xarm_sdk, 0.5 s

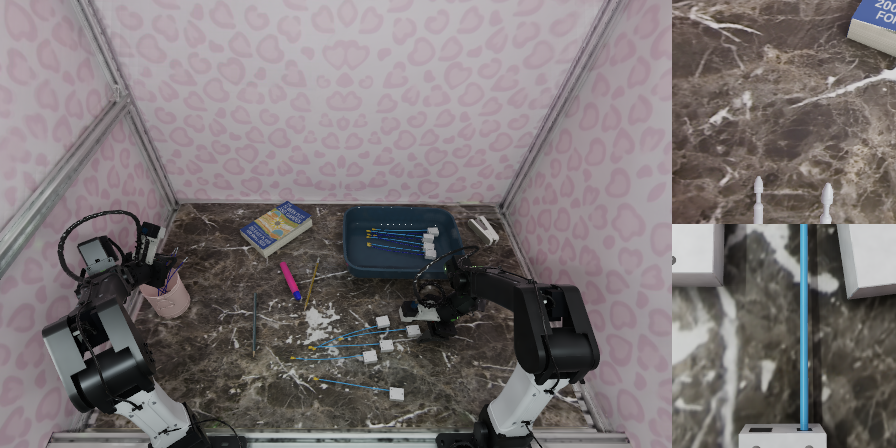R 274 -205 20, -5 52 -85, 100 10 0, 55. L 411 442 134, 77 -28 -57, -33 -94 2, 18. Camera -133 39 890, 66 -3 -75, -2 -100 3
right.set_servo_cartesian([274.3, -204.8, 20.2, -179.9, -31.8, 95.5])
right.set_gripper_position(522)
left.set_servo_cartesian([411.2, 442.0, 133.7, 177.7, -55.1, -17.2])
left.set_gripper_position(176)

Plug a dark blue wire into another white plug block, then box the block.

right.set_servo_cartesian([273.9, -205.0, 20.1, -179.3, -31.8, 95.1])
right.set_gripper_position(108)
left.set_servo_cartesian([411.3, 442.0, 133.4, 177.7, -55.1, -17.2])
left.set_gripper_position(0)
